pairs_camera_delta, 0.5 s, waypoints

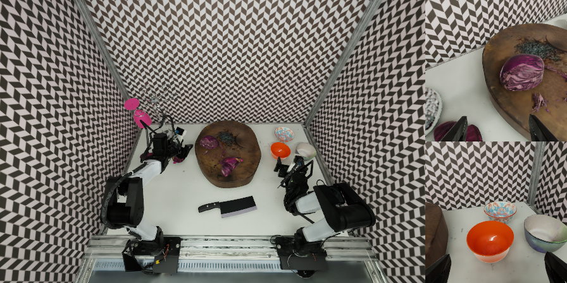R 381 95 865, 21 -70 68, 98 16 -13, 94. L -137 11 908, 51 -31 80, 83 43 -36, 62. Camera 882, -2 -62 -78

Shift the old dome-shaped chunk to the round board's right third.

L: position x=+33 y=-8 z=+5 rotation rx=-5.2 ry=+4.7 rz=+11.4 grip=-1
